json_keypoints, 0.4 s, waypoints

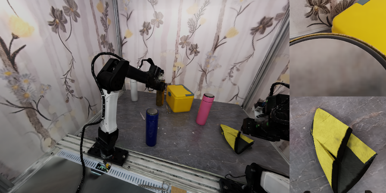R 211 -334 155, 65 -10 -75, -15 -99 0, 50. L 500 134 190, 80 -26 -54, -32 -95 -1, 63. Camera -283 25 536, 84 25 -48, 29 -96 0
{"right": {"points": [132.7, -322.4, 244.7, 216.2, -299.6, 154.6, 206.0, -368.4, 154.6]}, "left": {"points": [403.8, 165.9, 254.7, 486.7, 95.1, 189.6, 513.1, 173.8, 190.4]}}

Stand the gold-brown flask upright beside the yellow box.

{"right": {"points": [132.8, -322.6, 244.8, 216.4, -299.4, 154.7, 206.1, -369.1, 154.7]}, "left": {"points": [285.1, 113.0, 273.8, 358.6, 38.6, 211.2, 382.0, 73.6, 211.3]}}
